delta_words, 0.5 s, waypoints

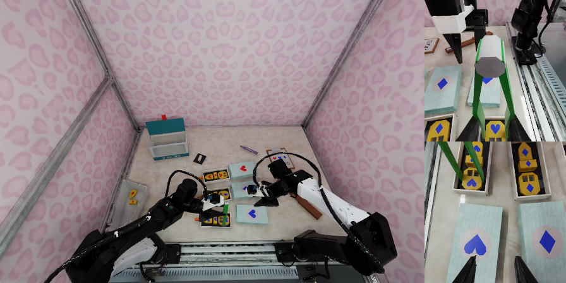R 193 785 304, -57 82 -3, -5 0 100, 40. L 38 743 246, 92 39 -2, -3 0 -100, 32. Camera 893, 0 77 64, 100 0 0

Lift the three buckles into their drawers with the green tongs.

R right 0 tipaway 0 close 1 L up 7 tipaway 0 open 15
